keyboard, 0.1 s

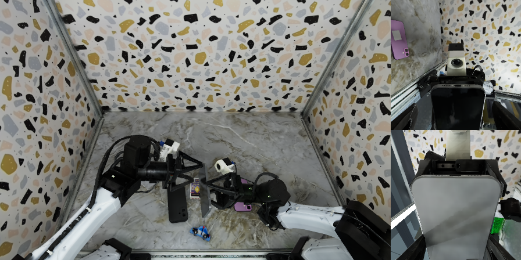R 44 595 282, -96 -27 -5, -27 96 -3, 71. L 3 589 336, 95 27 13, 27 -96 2, 87. Camera 889, 1 76 65, 100 -1 0

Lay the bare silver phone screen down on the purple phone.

R> x18 L> a4 r1
